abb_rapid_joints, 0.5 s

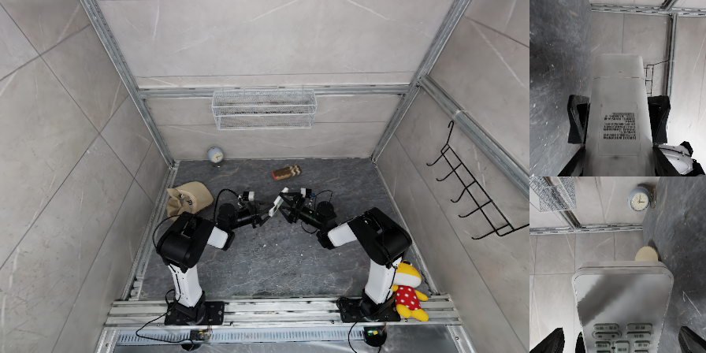R joints 28 110 36 73 -28 92, 368 -16 157, 55 83 -1, -3 1 -100, 91. L joints -22 108 34 74 48 -91, 334 31 158, 34 -94 -2, 3 0 100, 53. Camera -105 55 907, 63 0 -78, -1 -100 -1
T_ROB_R: MoveAbsJ [28.2,110.2,36.4,73.2,-28.2,91.8], vmax, fine, tool0;
T_ROB_R: g_MoveTo 90.8;
T_ROB_L: MoveAbsJ [-22.3,108.0,33.6,73.8,48.0,-91.1], vmax, fine, tool0;
T_ROB_L: g_MoveTo 52.9;

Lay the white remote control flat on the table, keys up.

T_ROB_R: MoveAbsJ [28.6,110.6,36.8,73.0,-27.2,91.8], vmax, fine, tool0;
T_ROB_R: g_MoveTo 51.1;
T_ROB_L: g_MoveTo 39.7;
